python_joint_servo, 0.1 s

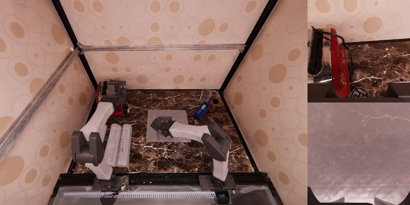R joints 53 112 75 -38 23 51, 262 -18 16, 45 -5 -89, -3 -100 4, 56. L joints -5 95 81 -23 0 0, 464 265 199, 81 -7 -59, -9 -100 0, 27. Camera -125 62 876, 64 -1 -77, -1 -100 0
right.servo_j([0.919, 1.954, 1.308, -0.661, 0.396, 0.885])
right.gripper.move(0.056)
left.servo_j([-0.086, 1.656, 1.420, -0.393, 0.003, 0.004])
left.gripper.move(0.027)

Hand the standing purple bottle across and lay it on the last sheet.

right.servo_j([1.017, 1.923, 1.280, -0.702, 0.368, 0.984])
left.servo_j([-0.090, 1.639, 1.578, -0.474, 0.002, 0.000])
left.gripper.move(0.000)
